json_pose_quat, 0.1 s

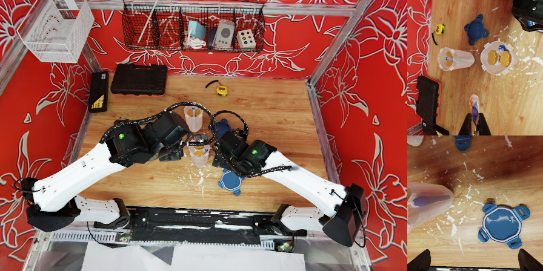R 190 -98 145, 30 16 -94, -20 -95 -23, 93. L 209 75 288, 55 -25 -80, -83 -15 -53, 6. Camera -112 -10 908, 48 1 -88, 4 -100 1
{"right": {"position": [0.190, -0.098, 0.145], "rotation": [0.100, -0.978, 0.118, -0.139], "gripper": 0.093}, "left": {"position": [0.209, 0.075, 0.288], "rotation": [0.101, -0.693, 0.646, -0.304], "gripper": 0.006}}

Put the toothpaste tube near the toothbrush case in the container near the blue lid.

{"right": {"position": [0.185, -0.110, 0.115], "rotation": [0.051, -0.968, 0.153, -0.192]}, "left": {"position": [0.213, 0.077, 0.285], "rotation": [0.043, -0.740, 0.613, -0.275], "gripper": 0.000}}
